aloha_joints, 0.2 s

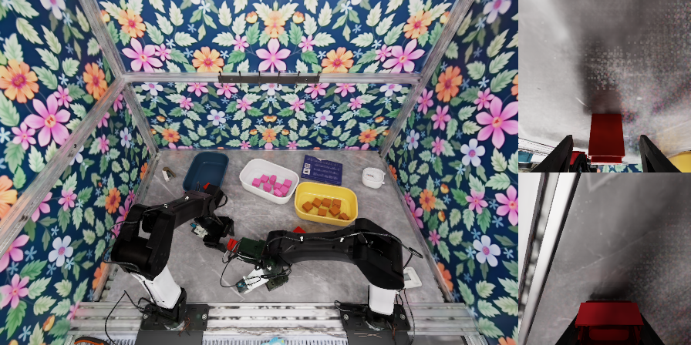R joints 72 107 70 -51 1 -45, 110 12 33, 1 2 -100, 89 45 2, 47. L joints -16 95 53 -48 25 -88, 234 163 38, -13 -39 -91, 95 -32 0, 66. Camera -152 50 875, 65 0 -76, 0 -100 0
[-0.276, 1.661, 0.927, -0.834, 0.428, -1.541, 0.69, 1.265, 1.867, 1.227, -0.894, 0.020, -0.785, 0.49]

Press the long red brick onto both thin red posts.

[-0.237, 1.558, 1.006, -0.971, 0.424, -1.420, 0.69, 1.237, 1.635, 1.096, -0.770, 0.018, -0.895, 0.01]
